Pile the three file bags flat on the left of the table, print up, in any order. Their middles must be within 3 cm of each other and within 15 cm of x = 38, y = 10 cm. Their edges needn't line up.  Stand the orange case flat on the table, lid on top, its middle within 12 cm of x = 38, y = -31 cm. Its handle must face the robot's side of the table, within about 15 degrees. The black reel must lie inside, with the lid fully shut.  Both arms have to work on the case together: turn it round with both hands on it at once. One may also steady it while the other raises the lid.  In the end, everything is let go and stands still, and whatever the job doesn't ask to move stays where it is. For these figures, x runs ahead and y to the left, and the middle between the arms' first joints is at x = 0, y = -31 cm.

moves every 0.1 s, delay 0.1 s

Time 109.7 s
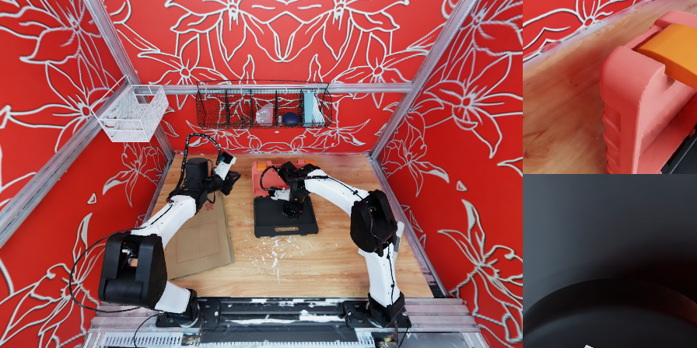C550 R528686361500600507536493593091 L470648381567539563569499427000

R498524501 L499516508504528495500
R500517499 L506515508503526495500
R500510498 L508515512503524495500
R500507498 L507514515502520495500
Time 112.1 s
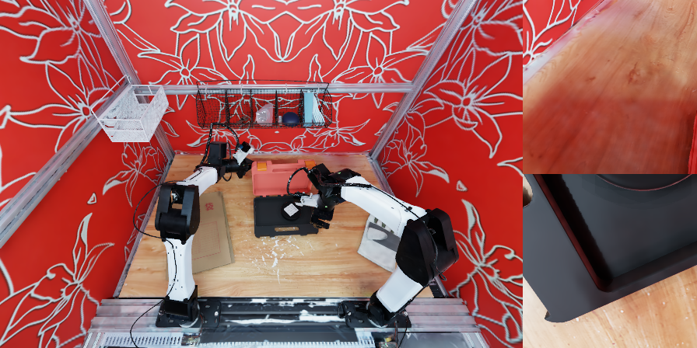C550 R554673346501600508540492592096 L490658402586533539541499409000

R544487482495517502500 L501498498
R542486482495517502500 L501499498
R539487482495517503500
R527490484495513503500
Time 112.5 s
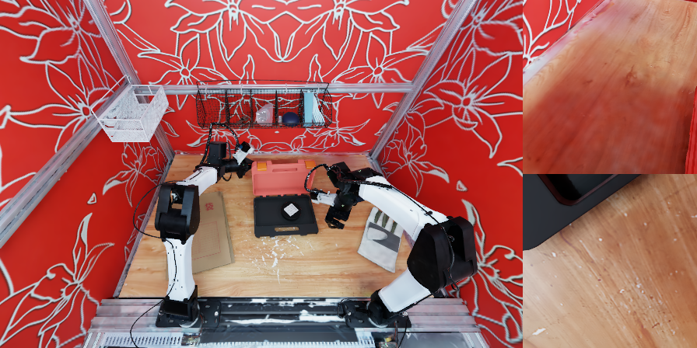C550 R569671343502600505554495584096 L490658402587532538540499409000

R521491485496511503500
R517492486496510503500
R517491486497510503500
R517491487497509503500
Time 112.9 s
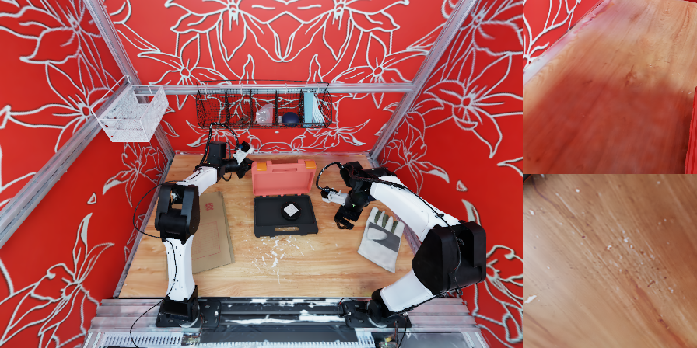C550 R576670341502600502562497578096 L490658402587532538540499409000

R513492487497508503500
R510492488497507503500
R508493489498506503500
R507492489498506503500
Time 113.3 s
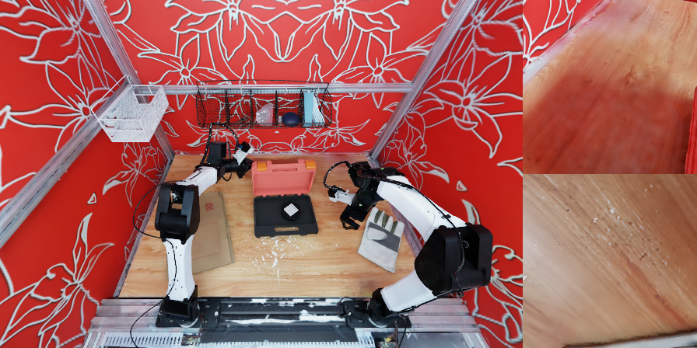C550 R581669340502600500567499575096 L490658402587532538540499409000

R507492490498506502500
R507492490498505502500
R504493491499504502500
R502493492499504502500
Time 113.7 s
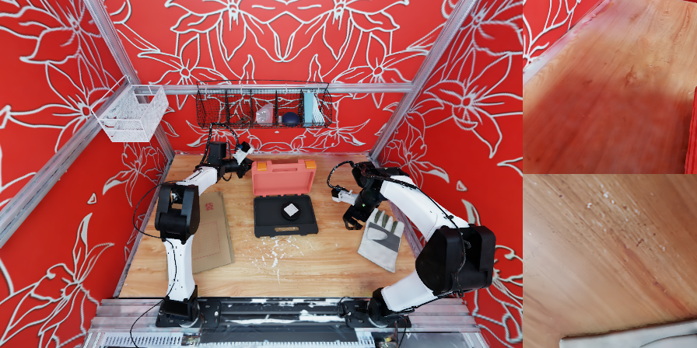C550 R583669339502600498569500573096 L490658402587532538540499409000

R501493493500503502500
R500493493500503502500
R500493493500503502500
R500493493500503502500
R500494494499503502500
